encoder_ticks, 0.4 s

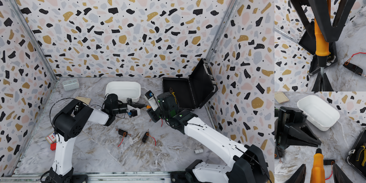R joints 33 68 49 -20 3 -10, 308 -117 199, 68 36 -64, 59 -79 18, 45. L joints -34 121 58 59 48 56, 357 -79 152, 17 -98 -4, -61 -8 -79, 5. Camera -145 -12 855, 66 -4 -75, -3 -100 3
2422,2826,2608,1817,2085,1935,45,1662,3429,2707,2717,2589,2688,5

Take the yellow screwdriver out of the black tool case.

2429,2803,2567,1875,2094,1919,45,1662,3429,2707,2717,2589,2688,0
